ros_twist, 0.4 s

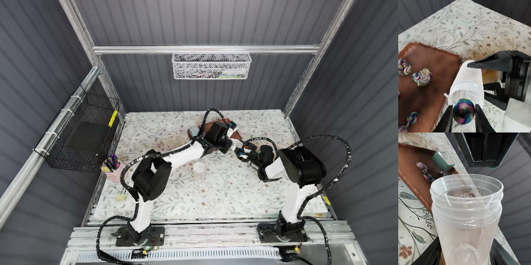R 420 -171 80, 80 56 -21, 51 -46 72, 54. L 395 -106 152, 49 -61 -63, -77 -64 2, 24. Camera -123 55 876, 63 -1 -78, -2 -100 0

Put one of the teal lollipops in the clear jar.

right_twist: {linear: {x: 0.000, y: 0.000, z: 0.000}, angular: {x: 0.00, y: 0.00, z: 0.00}}
right_gripper: {position: 0.040}
left_twist: {linear: {x: 0.001, y: -0.001, z: 0.000}, angular: {x: 0.00, y: 0.00, z: 0.00}}
left_gripper: {position: 0.019}
